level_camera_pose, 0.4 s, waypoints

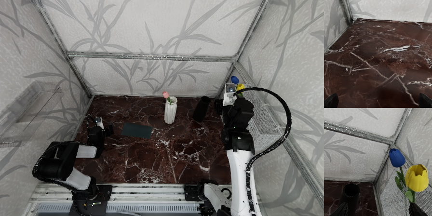R 320 433 424, 27 14 95, 92 -33 -22, 71. L -387 788 472, -24 37 90, 97 5 24, 93. Camera 865, 2 78 63, 100 -3 0
R580608356527514595592467478071 L403697368476537590597505524093

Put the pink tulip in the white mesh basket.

R546628359484504599596476517070
